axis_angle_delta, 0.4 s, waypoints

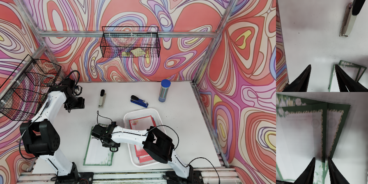R 189 113 27, 17 11 -98, -1 -99 -12, 34. L 386 338 143, 24 3 -97, 9 -100 -1, 60. Camera -99 -41 883, 64 -1 -77, -1 -100 0

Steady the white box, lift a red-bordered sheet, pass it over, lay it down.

right position: 0.2 -1.3 7.0; rotation: 0.18 0.98 -0.11 0.4; gripper: 6.6
left position: -1.0 -1.2 0.0; rotation: 0.10 0.65 -0.76 0.5; gripper: 6.0
